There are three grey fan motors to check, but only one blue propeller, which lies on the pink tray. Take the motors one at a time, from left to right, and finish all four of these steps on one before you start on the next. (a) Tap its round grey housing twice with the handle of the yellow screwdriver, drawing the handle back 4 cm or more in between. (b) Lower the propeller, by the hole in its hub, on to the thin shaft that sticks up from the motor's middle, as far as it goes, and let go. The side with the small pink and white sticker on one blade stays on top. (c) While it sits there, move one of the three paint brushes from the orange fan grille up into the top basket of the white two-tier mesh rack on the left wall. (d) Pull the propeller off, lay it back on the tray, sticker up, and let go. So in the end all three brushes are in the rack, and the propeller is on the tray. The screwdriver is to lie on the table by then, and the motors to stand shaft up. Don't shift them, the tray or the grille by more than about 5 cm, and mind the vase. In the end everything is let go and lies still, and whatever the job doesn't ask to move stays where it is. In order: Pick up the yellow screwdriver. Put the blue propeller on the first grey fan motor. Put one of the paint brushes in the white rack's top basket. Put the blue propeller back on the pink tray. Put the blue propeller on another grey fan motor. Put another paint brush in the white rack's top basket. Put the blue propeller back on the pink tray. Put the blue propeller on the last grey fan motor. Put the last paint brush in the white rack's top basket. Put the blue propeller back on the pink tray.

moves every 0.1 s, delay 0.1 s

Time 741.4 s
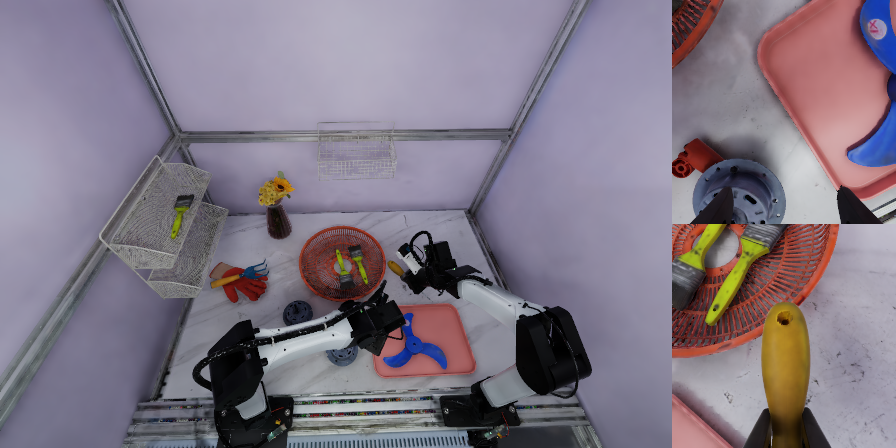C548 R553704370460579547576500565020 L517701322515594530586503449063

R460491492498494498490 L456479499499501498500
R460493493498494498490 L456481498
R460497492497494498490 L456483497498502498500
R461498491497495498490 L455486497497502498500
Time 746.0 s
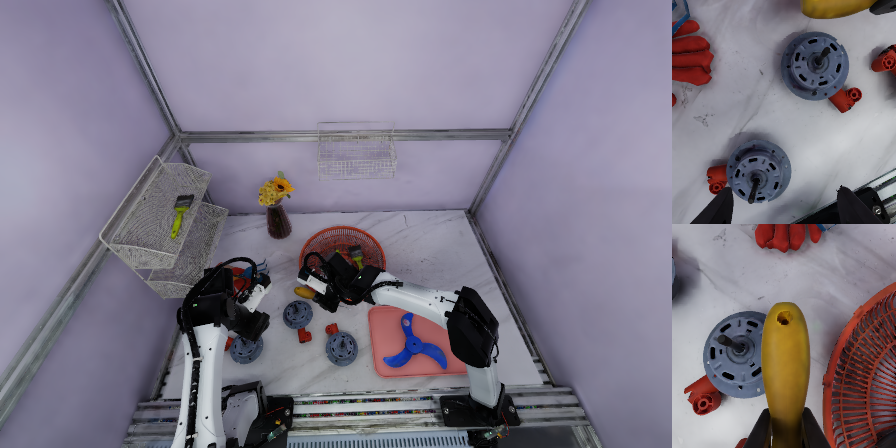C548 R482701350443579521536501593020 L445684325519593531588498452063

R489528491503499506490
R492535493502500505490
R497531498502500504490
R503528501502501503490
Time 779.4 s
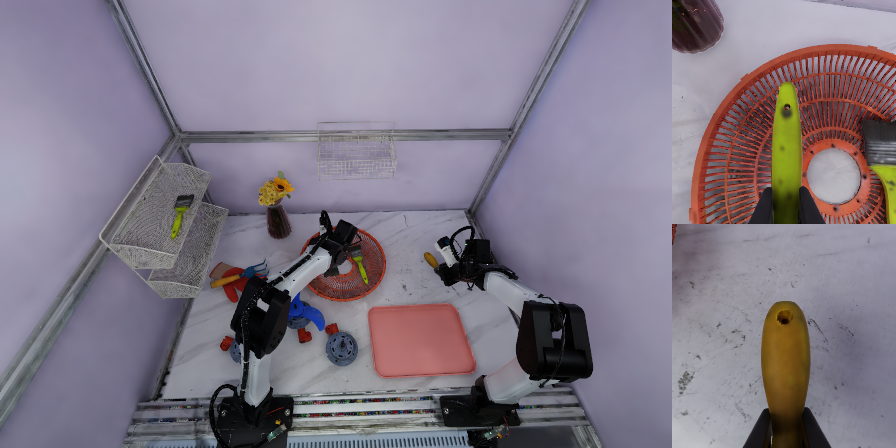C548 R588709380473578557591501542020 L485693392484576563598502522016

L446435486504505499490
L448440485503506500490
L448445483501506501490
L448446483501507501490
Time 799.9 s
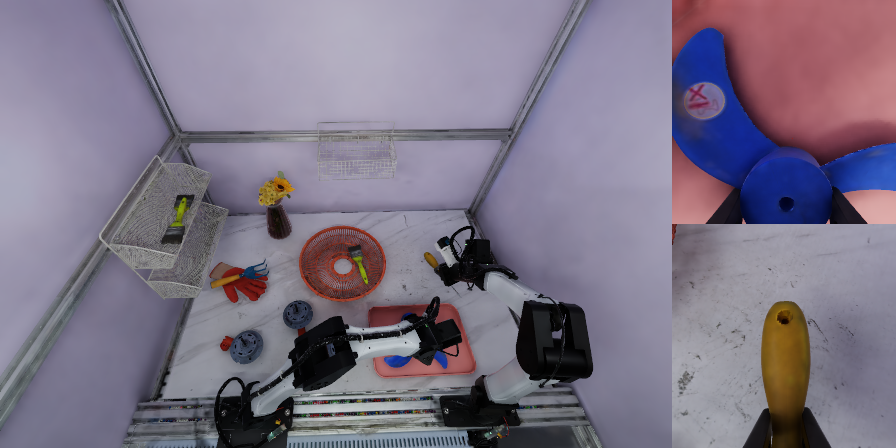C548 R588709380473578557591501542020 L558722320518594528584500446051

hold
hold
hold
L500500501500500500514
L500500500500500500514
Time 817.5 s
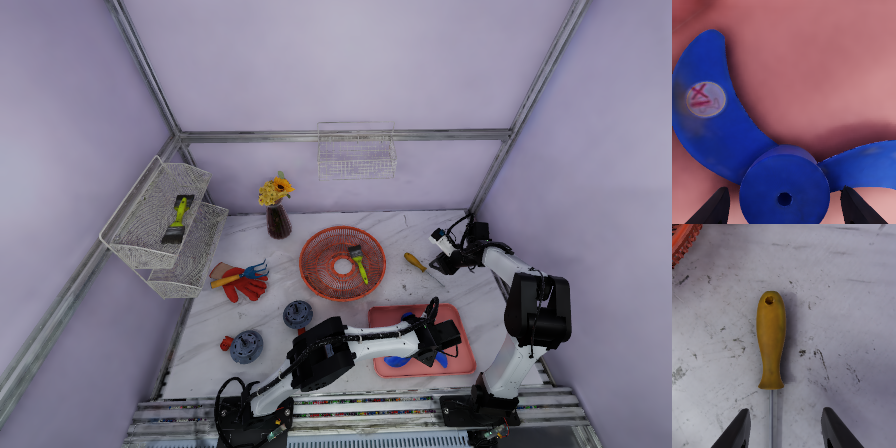C548 R588710389458580542575505566047 L558722319519594528584499446068

R502474501504500499500
R501476501504500499500
R500477502504500499500
R500477502504500499500
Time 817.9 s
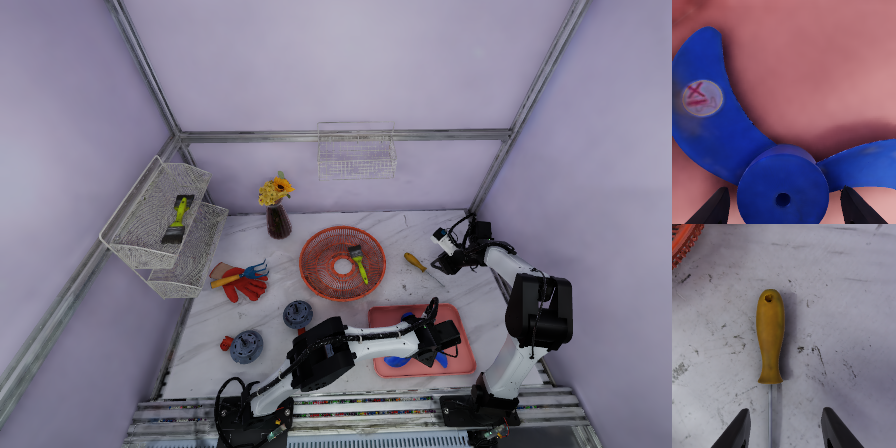C548 R588709388458580542575505566047 L559722319520594528584498446068

R500477503504500499500
R500480503504500499500
R500488502
R500498499
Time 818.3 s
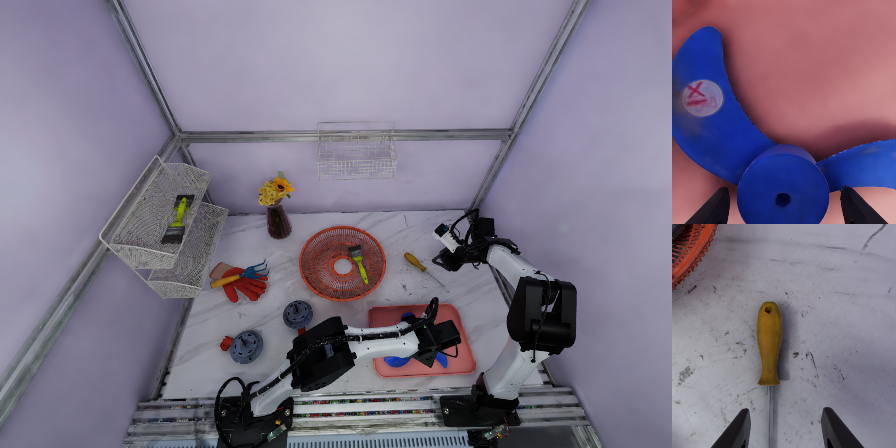C548 R589703389458579545575502566047 L559722319520594528584498446068

R499504498
R500504499
R500504500
R500503500
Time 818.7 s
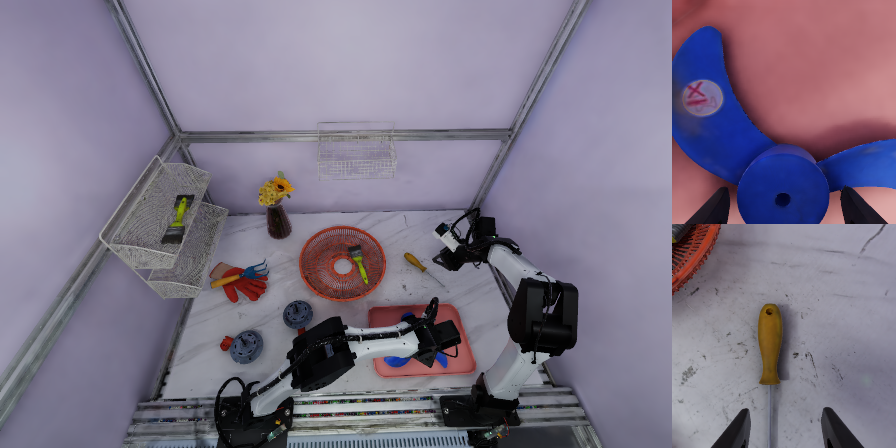C548 R589702389458579545575502566047 L559722319520594528584498446068

R500503500
R500503500
R501503500
R500503500
R501503500
R500503500 L500499500500500500460
R501503500 L500499500500500500460
R500503500 L500499500500500500460
R501503500 L500500500500500500460
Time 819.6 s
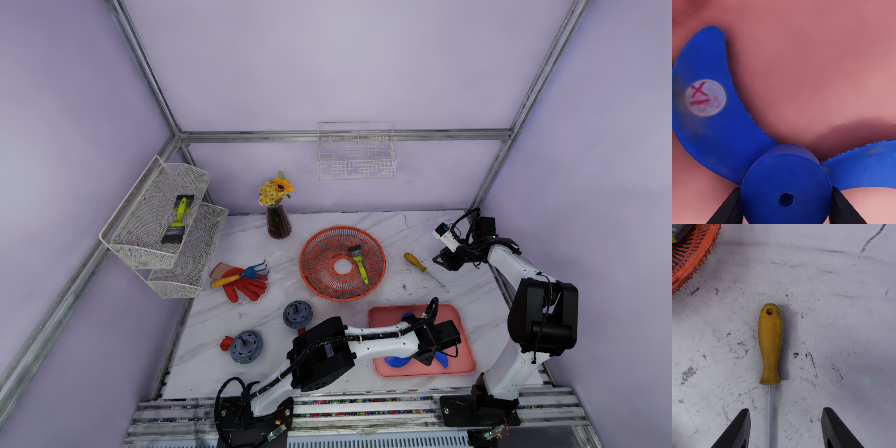C548 R589702389458579545575502566047 L559722319520594528584498446050

R500503500 L500499500500500500460
R500503500 L500492500
R500503500 L500484500
R501502500 L494468500
L489451499
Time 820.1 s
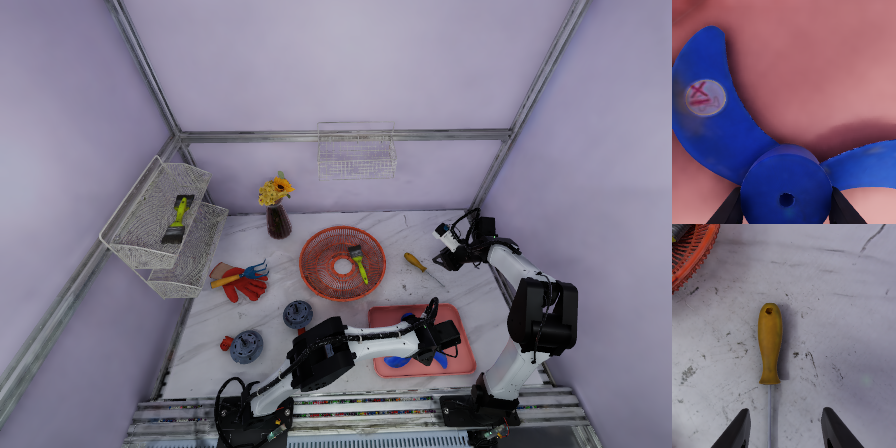C548 R589703389458579545575502566047 L557721319518595527584500446050

L479448498
L470453498
L461466498
L455480498
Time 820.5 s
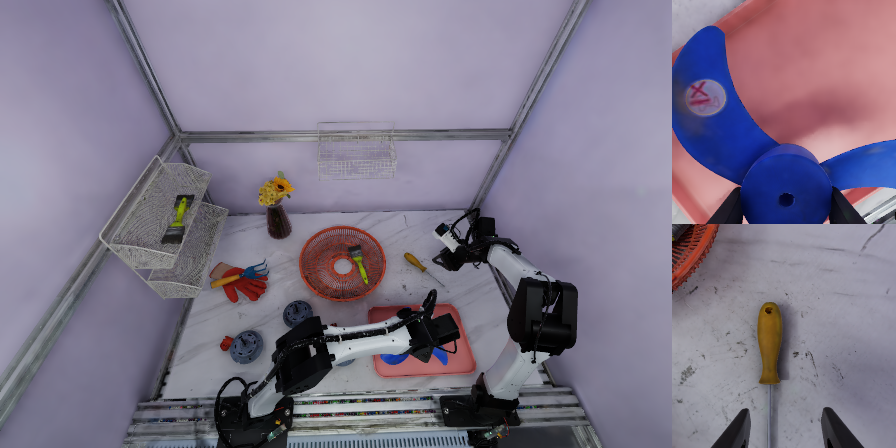C548 R589703389458579545575502566047 L550705317522593529584497446050

L455486499499501504490
L457486499500501503490
L458483498
L458481497
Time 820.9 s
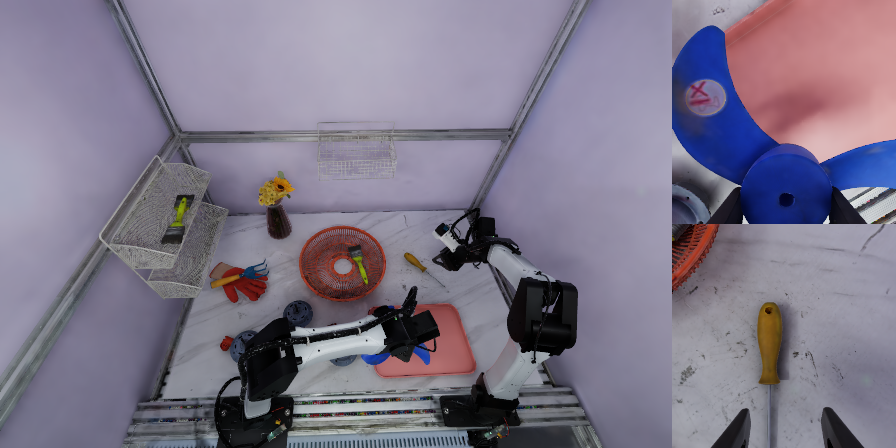C548 R589703389458579545575502566047 L536701316519594529585499447050

L459481498
L458482498
L457486497499502503490
L456489496499502503490
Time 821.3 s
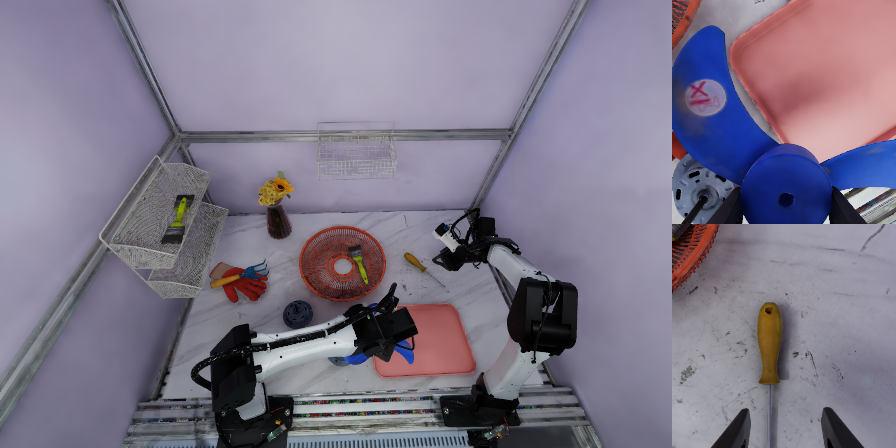C548 R589703389458579545575502566047 L523694315521593530585498448050

L455494496499503503490
L457498496499503503490
L468500497499503503490
L475502497499503503490
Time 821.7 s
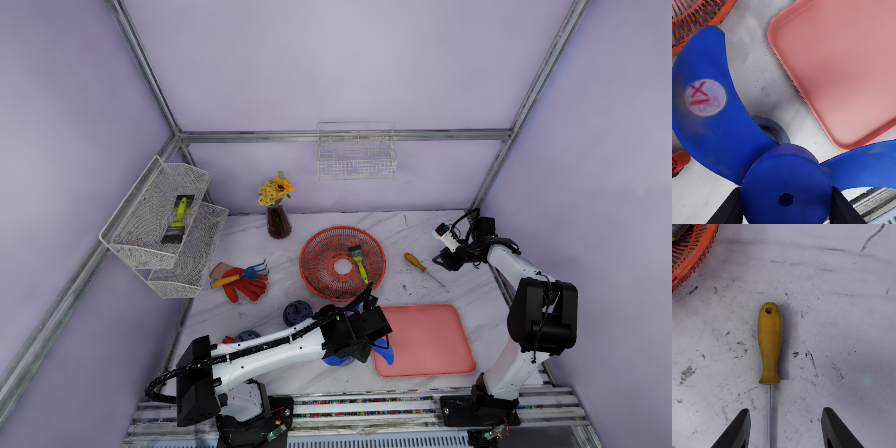C548 R589703389458579545575502566047 L509691313520593530585498448050

L479504498499503503490
L479505498499502503490
L482502498
L486501499
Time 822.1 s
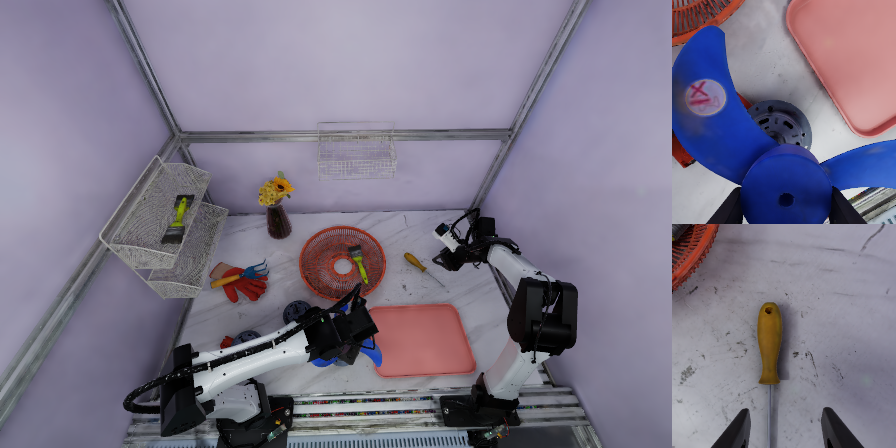C548 R589703389458579545575502566047 L504691313519594529585499447050

L490502499
L491503499
L491503499
L490503499
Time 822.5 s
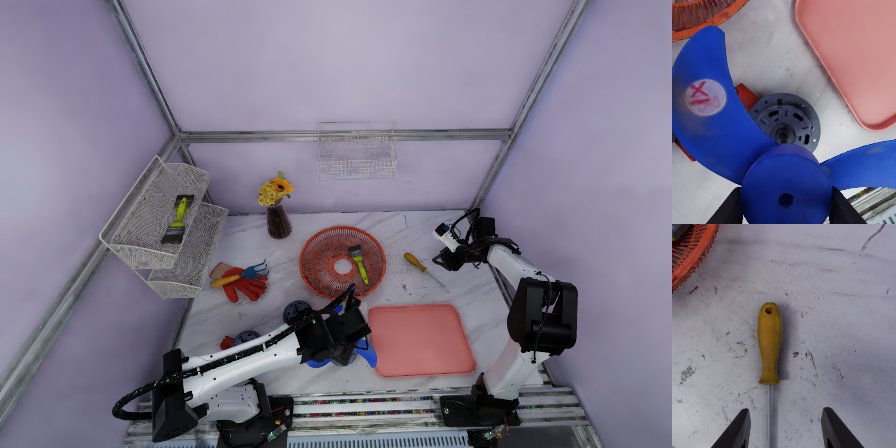C548 R589703389458579545575502566047 L500691312519594529585499447050

L489502499
L492502499
L495502500
L498503500
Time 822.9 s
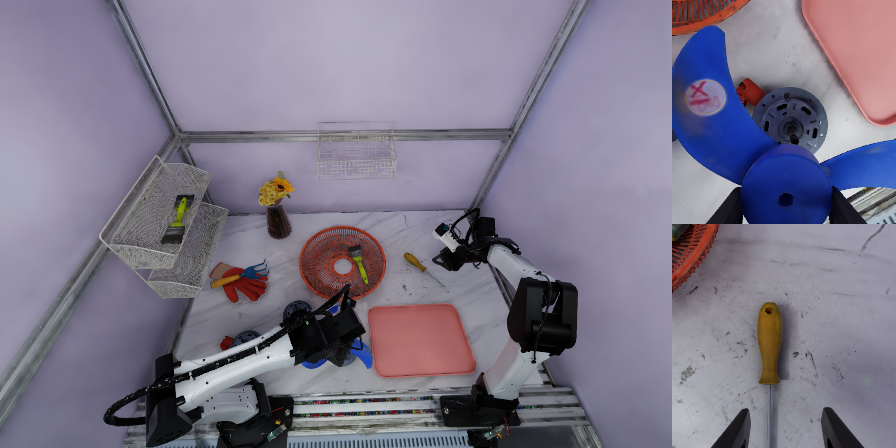C548 R589703389458579545575502566047 L498691312519594529585499447050

L499503500
L499503500
L499502500
L499502500
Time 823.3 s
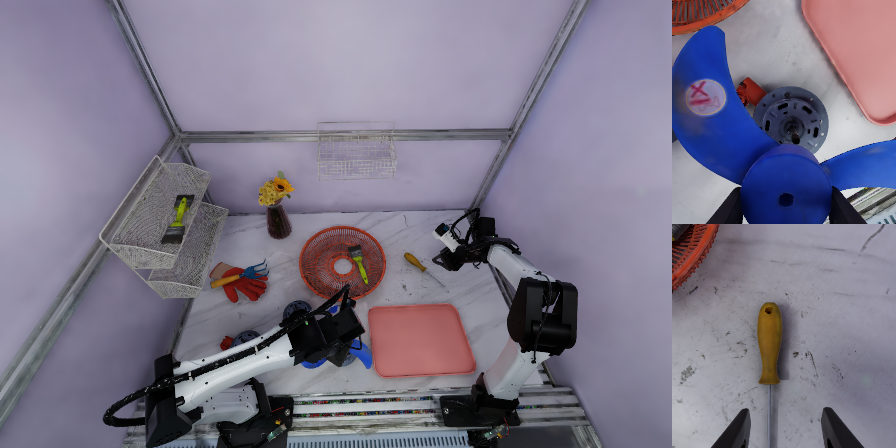C548 R589703389458579545575502566047 L498691312519594529585499447050

L500502500
hold
hold
hold
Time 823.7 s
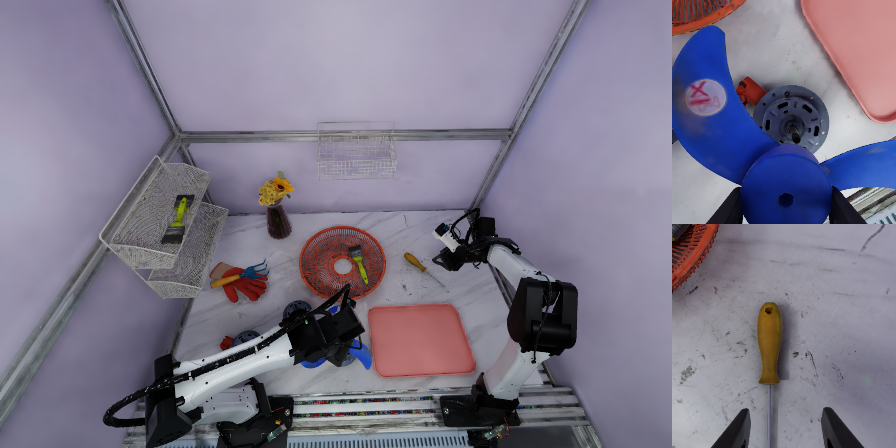C548 R589703389458579545575502566047 L498691312519594529584499446050

hold
hold
hold
hold
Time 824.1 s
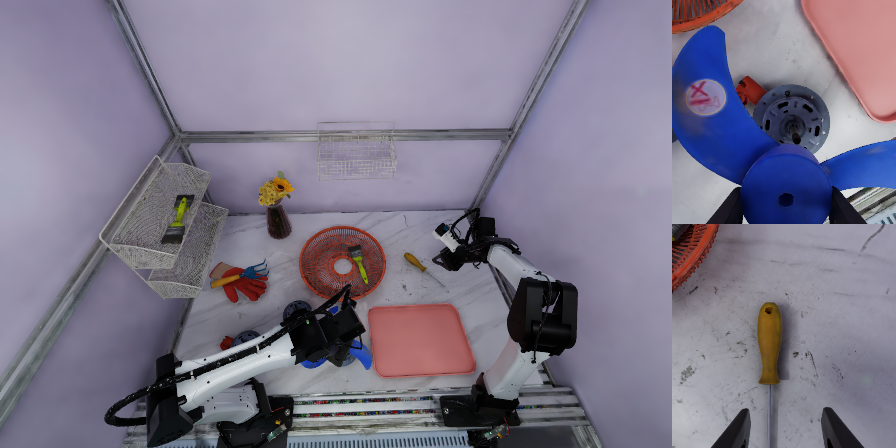C548 R589703389458579545575502566047 L498692312518594528584500446050

hold
L505502504500500499490
L509505507500500498490
L509505506
L512505506501501497490
L512505506502501496490
L512505506502501496490
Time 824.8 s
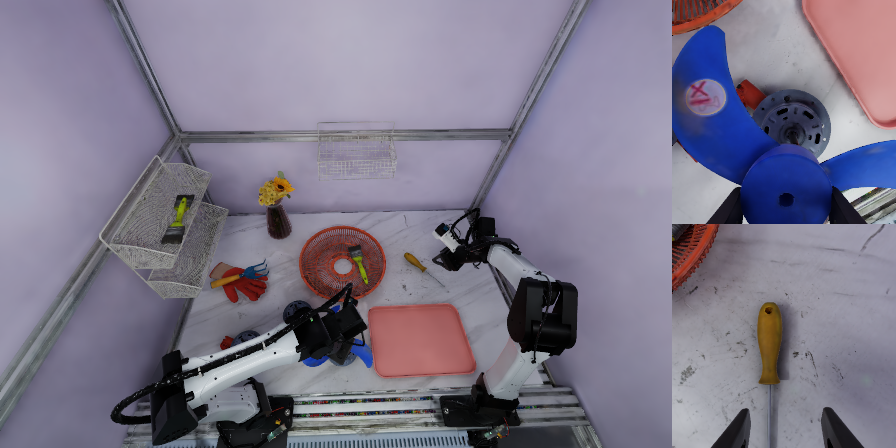C548 R589703389458579545575502566047 L499694314518594528584499446050

L511505507501500496490
L511504506501500497490
L509505505501500497490
L507507503501501497490
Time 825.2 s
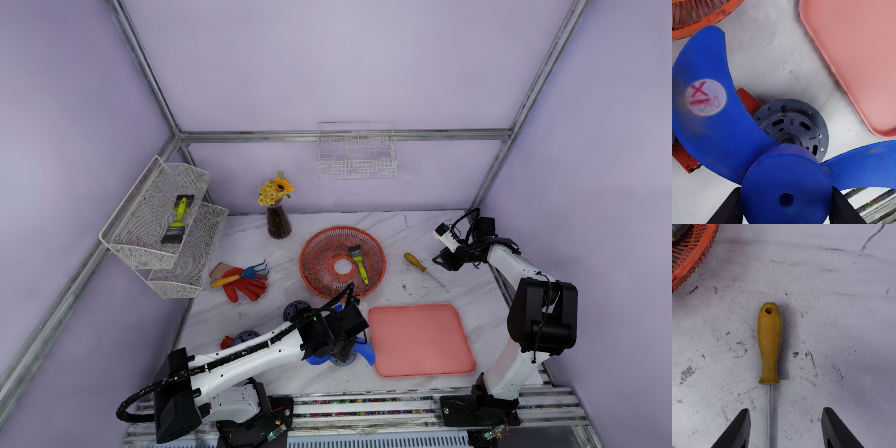C548 R589703389458579545575502566047 L501696315519594528585499447050

L505506502
L505502502
L506499502502501497490
L506498502502501498490
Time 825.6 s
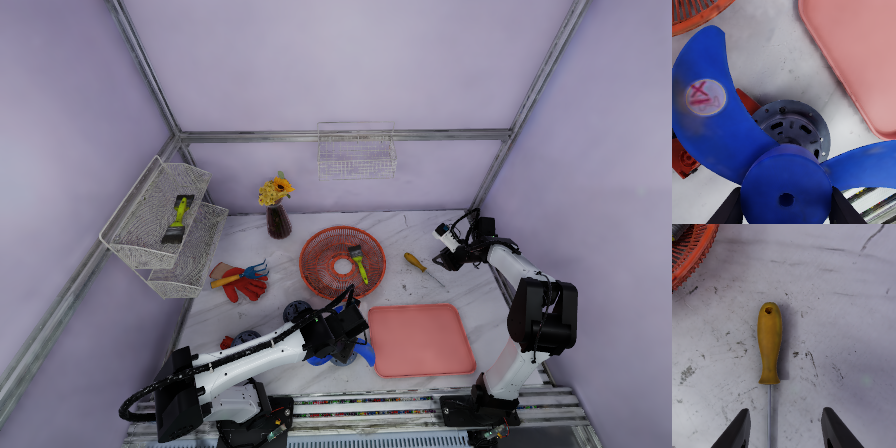C548 R589703389458579545575502566047 L501698315520594528584498446050

L505498502
L504498501
L504498501
L503499501
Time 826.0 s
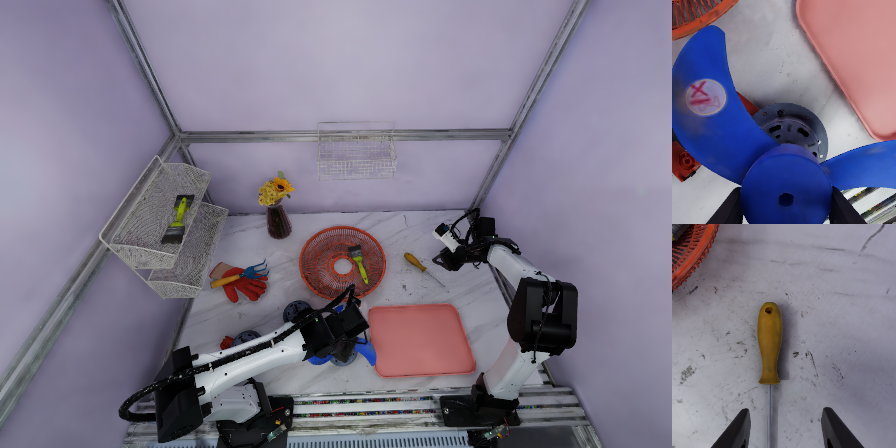C548 R589703389458579545575502566047 L502698315521594528584498446050

hold
hold
hold
hold
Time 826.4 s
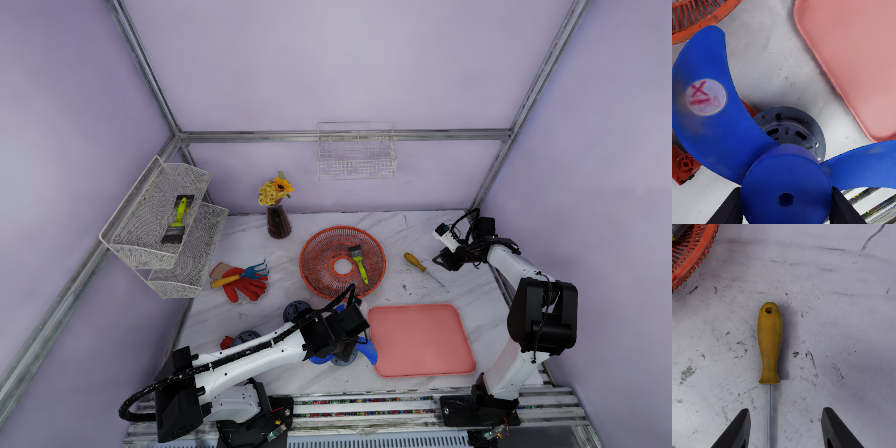C548 R589703389458579545575502566047 L502698316521593529584497446050

hold
L499500499
L499500498
L499500498
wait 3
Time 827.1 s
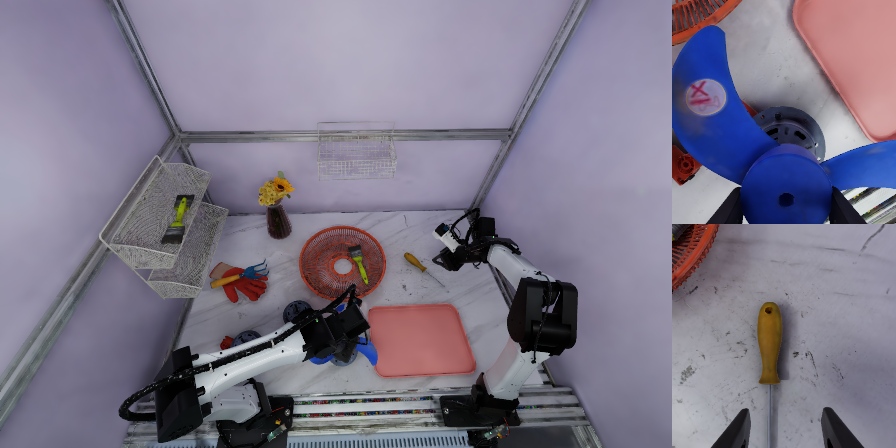C548 R589703389458579545575502566047 L503698315521593529584498445050

L499502499
L499503499499499501490
L499506499498499502490
L499508500498499503490
L499511499497499504490
L499512499497499505490
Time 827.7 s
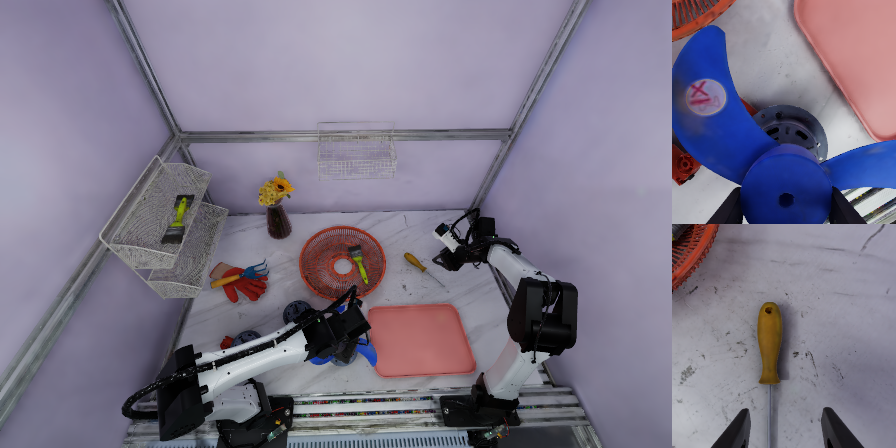C548 R589703389458579545575502566047 L502699315519594528584499445050

L499512499498499503490
L499512499
L499512500500499499490
L501511500
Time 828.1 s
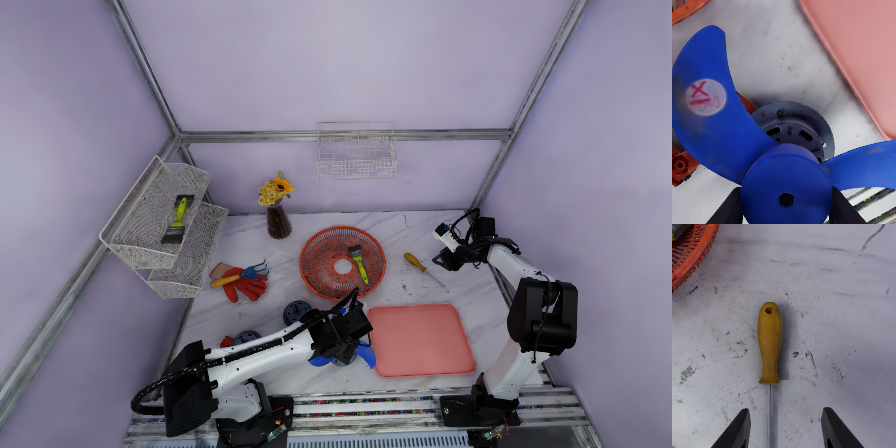C548 R589703389458579545575502566047 L502703315516595526584501445050

L501510501
L501508501
L501508501500499498490
L501508501
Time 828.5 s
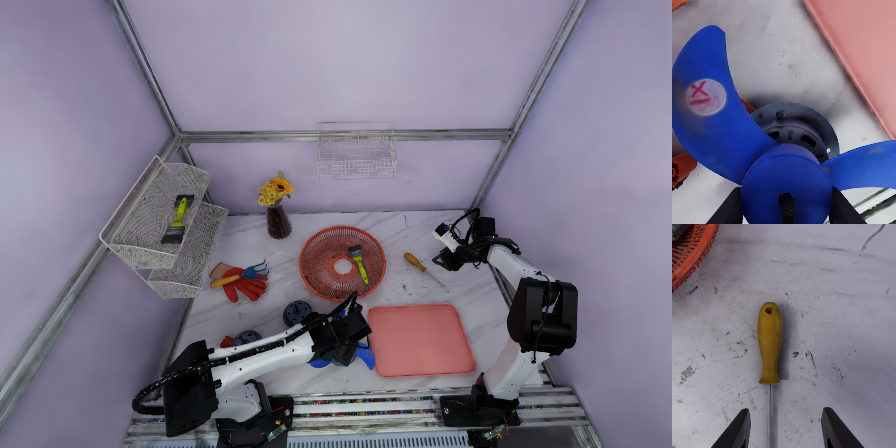C548 R589703389458579545575502566047 L502706315517595527584501445050

L501507500500499498490
L501503500
hold
hold
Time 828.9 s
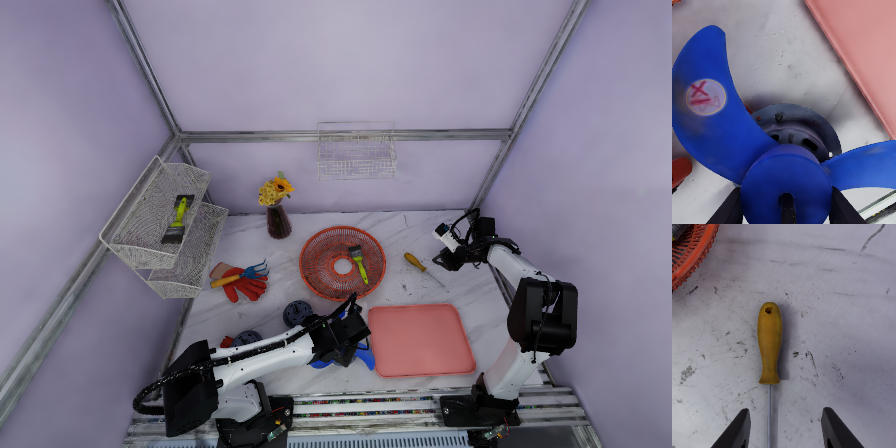C548 R589703389458579545575502566047 L502708315517595527584500445050

hold
L500501500500499498514
L500501500500499498512
L500501500500499499511
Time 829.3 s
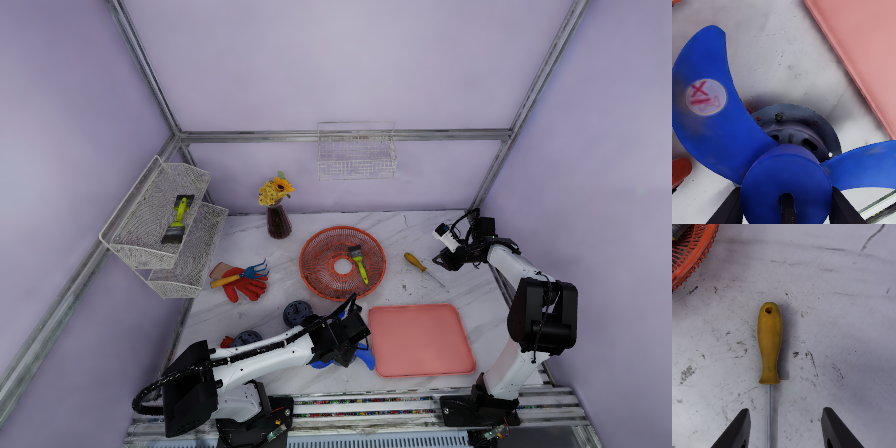C548 R589703389458579545575502566047 L502708315518594528584500446062

L501498500
L502497501
L501497500
L501493500
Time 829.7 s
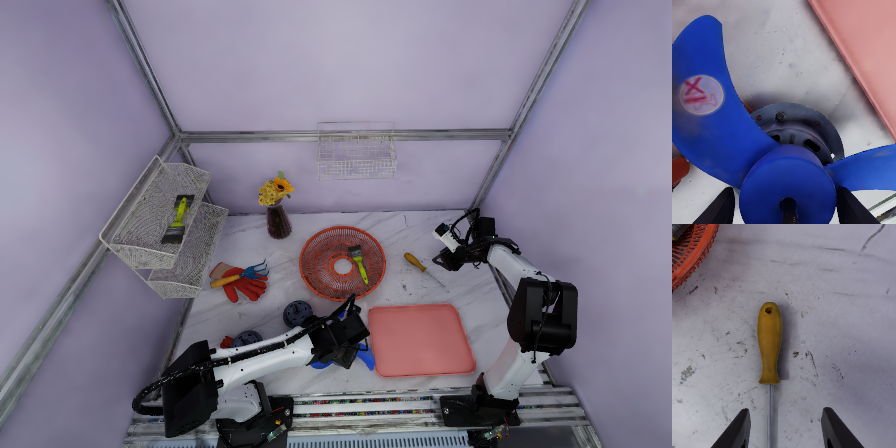C548 R589703389458579545575502566047 L502709315518594528584500446062

L501489500
L501475500
L501463500
L503459509501497500500
L502463516501494502500
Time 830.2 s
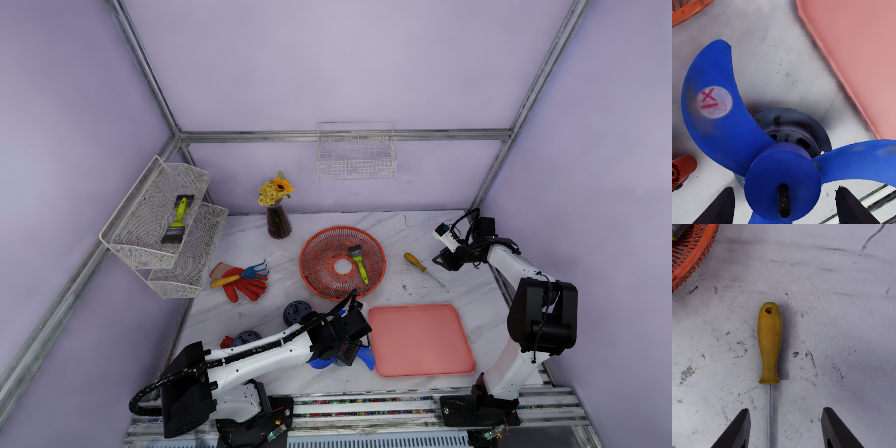C548 R589703389458579545575502566047 L504699316521593529584498447062

L503482526501490504500
L503500536502487506500
L503512541503485507500
L506511543504485506500
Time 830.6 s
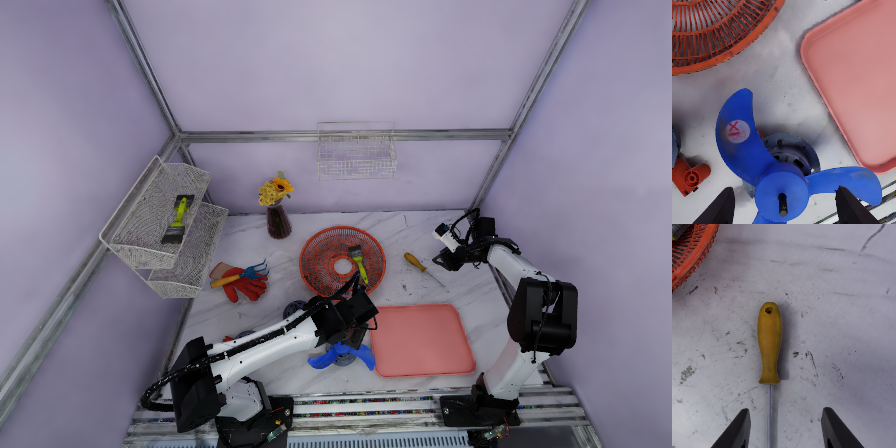C548 R589703389458579545575502566047 L506696325515594532590501456062

L512505547507484502495
L515502549508484500495
L515504550509484500495
L514505550509484500500
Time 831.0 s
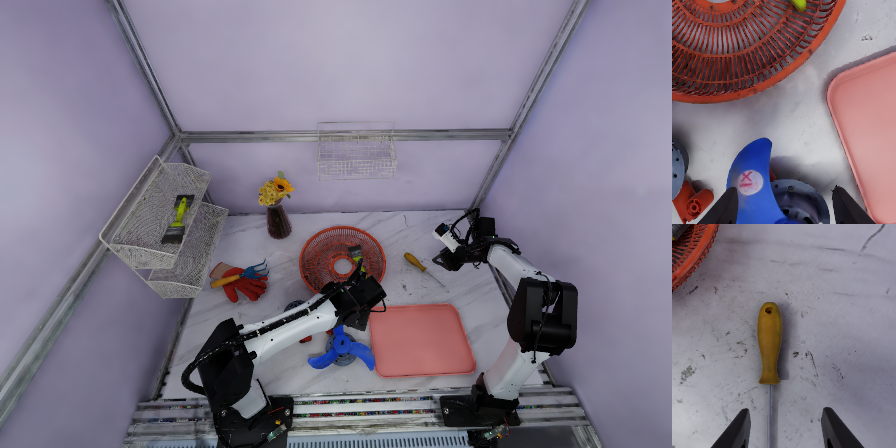C548 R589703389458579545575502566047 L510698339508592538595504470057

L514506550509484500500
L513505550509484500500
L513505550510484500500
L512506550510484500500
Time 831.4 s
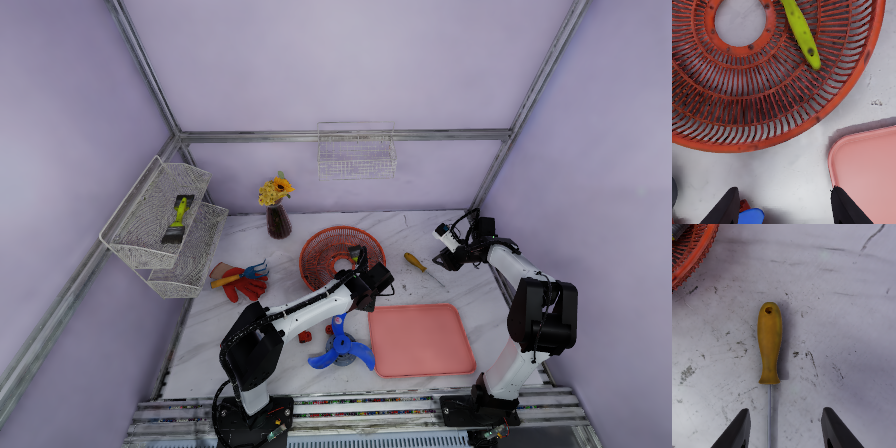C548 R589703389458579545575502566047 L515700353503589546599505485056

L511507549510484500495
L511507549510484500495
L510508548510484500500
L508507545509485500500
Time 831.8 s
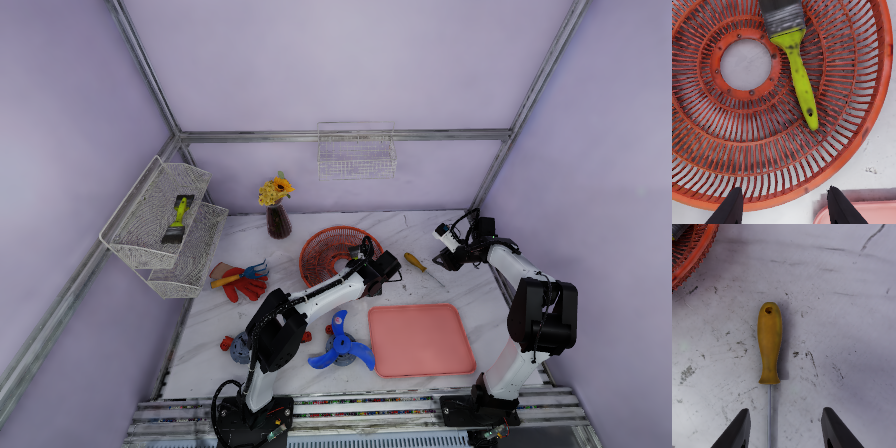C548 R589703389458579545575502566047 L520702367497585553600504500051

L504507536508488500500
L502506530506489501500
L501506525506491501500
L501506524505492501500
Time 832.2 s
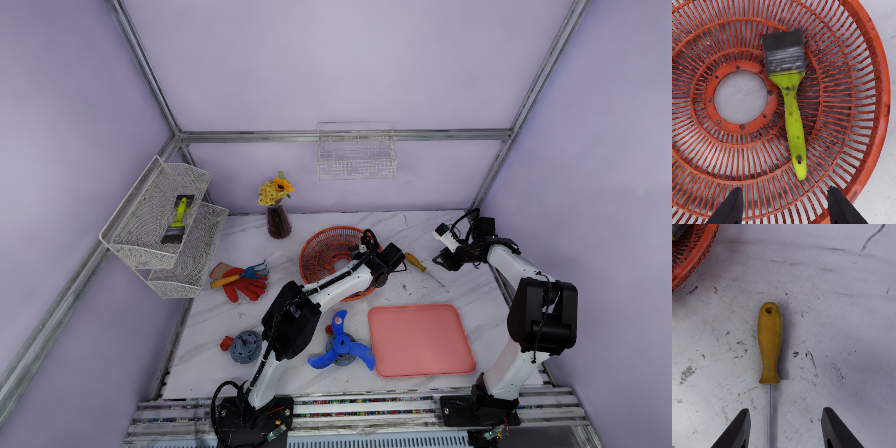C548 R589703389458579545575502566047 L523703376494582557600501509051

L498509520504493502500
L498508518503494503500
L498507517503494503500
L497507513502496503500
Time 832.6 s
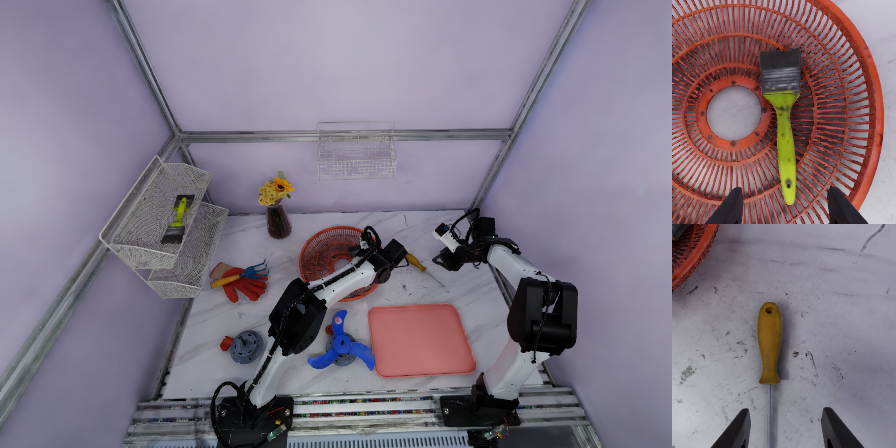C548 R589703389458579545575502566047 L525704381492579561599499515051

L495508511502496503500
L495509512501496504500
L496510513502495503500
L496510511501496504500
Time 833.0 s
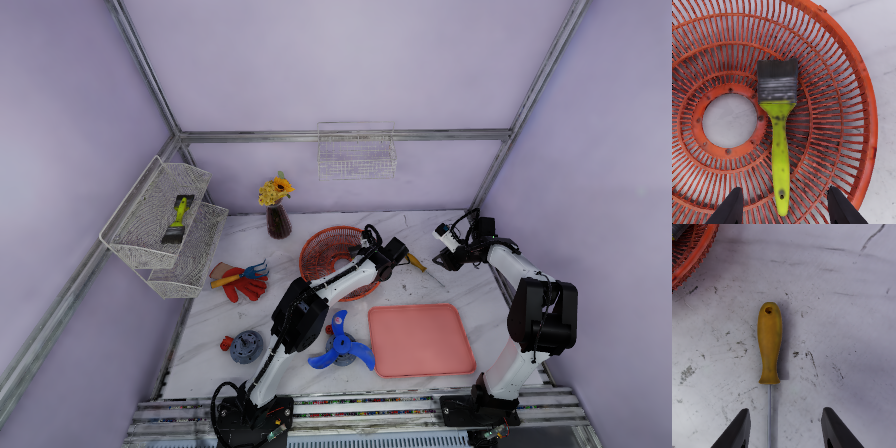C548 R589703389458579545575502566047 L525703383491578562599498517051

L493510507500497504500
L494508506500498504500
L494507506500498504500
L494507505500498504500
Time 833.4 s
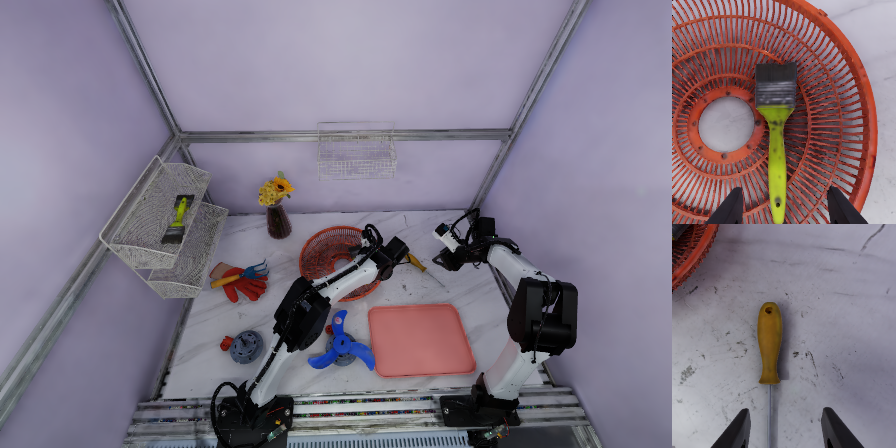C548 R589703389458579545575502566047 L526704384491578562598497518051

L494508505500498504500
L493509503500498504500
L495507502499499503500
L497503501
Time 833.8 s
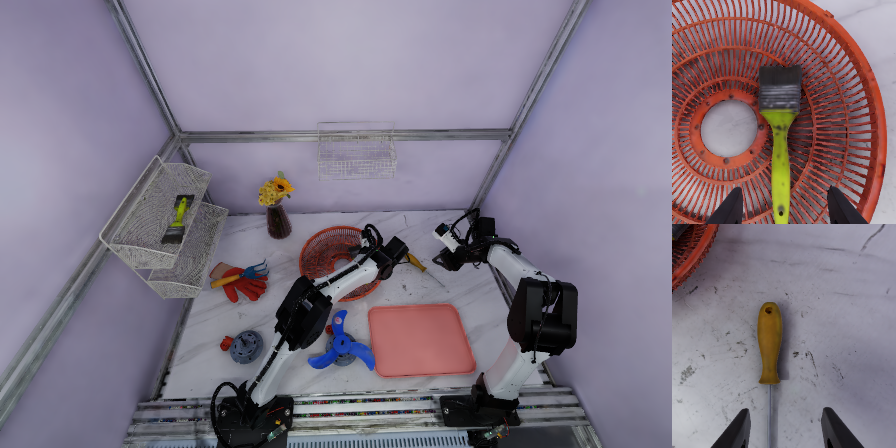C548 R589703389458579545575502566047 L524706386487578562598500520051

hold
hold
hold
L501498500
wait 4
L500503501500500500495
L500506503500500500495
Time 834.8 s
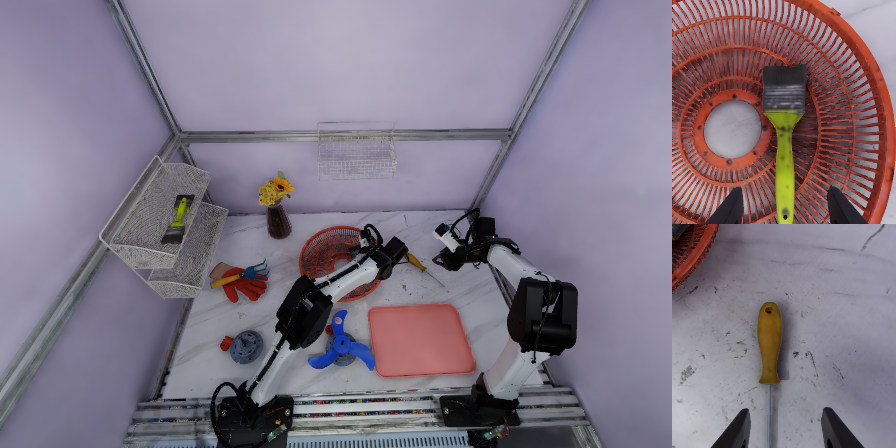C548 R589703389458579545575502566047 L524706386487578562598501520049

L498517510500499500492
L497526515501498500494
L498526514
L498526513
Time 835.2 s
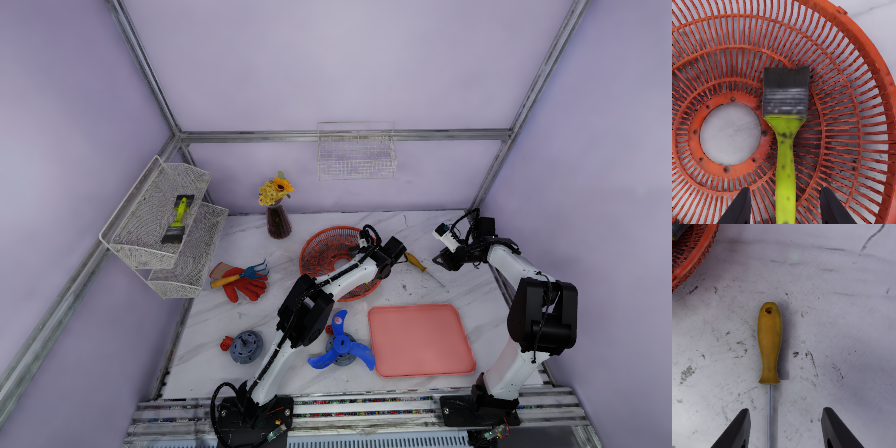C548 R589703389458579545575502566047 L523711389485578561597501522042

L499522510
L499521509
L499519506
L498519505499500501495
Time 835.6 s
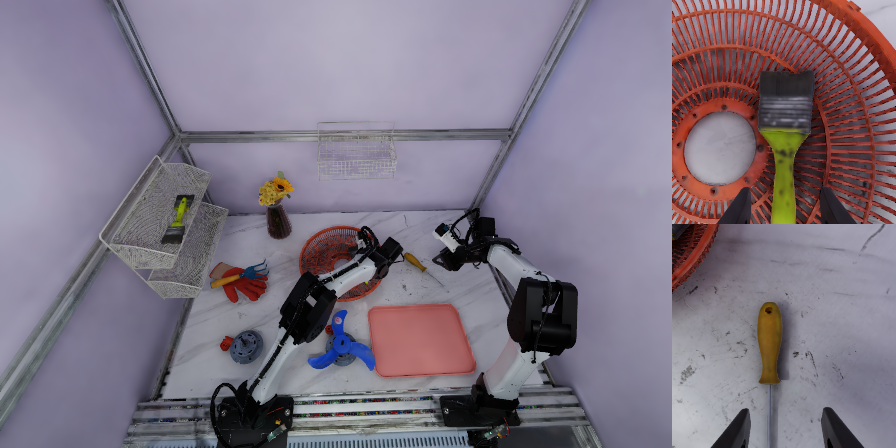C548 R589703389458579545575502566047 L522715392485577562597500523042

L499518504499500501495
L499516504
L500514505
L500512506
